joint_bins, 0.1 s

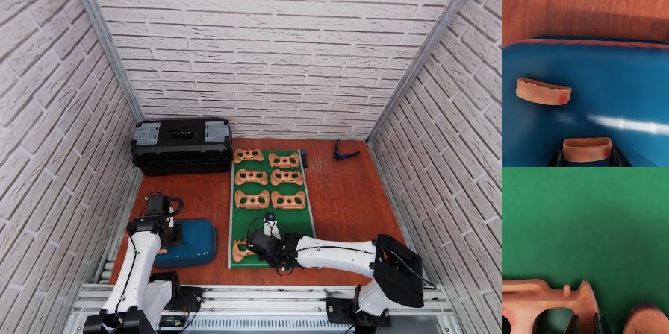R joints 71 97 58 -35 26 56, 185 -7 61, 49 9 -87, 18 -98 0, 12. L joints 11 53 36 -60 0 -3, 167 333 82, 22 5 -97, 22 -97 0, 29. Camera -110 72 900, 60 1 -80, 6 -100 4

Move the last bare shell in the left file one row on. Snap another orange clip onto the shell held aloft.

125 124 134 123 124 114 0 120 128 136 121 127 131 0
